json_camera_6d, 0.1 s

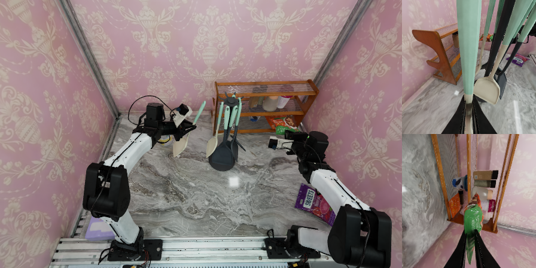R 382 -3 838, -8 -53 84, 0 -85 -53, 14. L -35 -34 822, 86 -9 51, 40 73 -55, 11. Camera 857, 1 -63 -77
{"right": {"position": [0.382, -0.003, 0.838], "rotation": [-0.997, 0.039, -0.066, 0.002, -0.847, -0.531], "gripper": 0.014}, "left": {"position": [-0.035, -0.034, 0.822], "rotation": [0.324, -0.681, -0.657, 0.404, 0.728, -0.555], "gripper": 0.011}}

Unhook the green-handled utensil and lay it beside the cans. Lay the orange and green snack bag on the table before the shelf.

{"right": {"position": [0.377, 0.019, 0.849], "rotation": [-0.999, 0.022, -0.042, 0.004, -0.851, -0.526], "gripper": 0.000}, "left": {"position": [-0.058, -0.011, 0.844], "rotation": [0.437, -0.694, -0.572, 0.439, 0.720, -0.537], "gripper": 0.000}}
